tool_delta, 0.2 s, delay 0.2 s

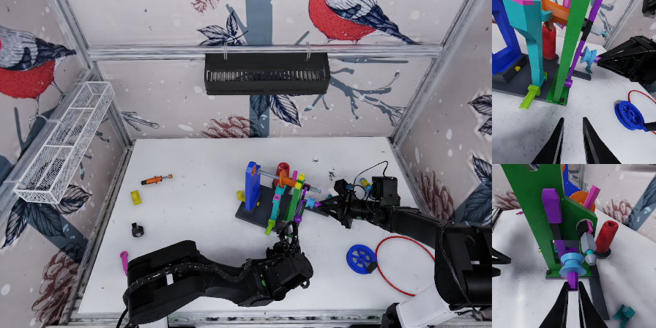R 235 753 469, -84 40 37, 40 0 92, 15. L 132 776 359, 36 43 83, 93 -27 -26, 26. Camera 876, 0 76 65, 100 0 0

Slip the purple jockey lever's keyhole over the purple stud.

R500501503500502500495 L500500500500500500499
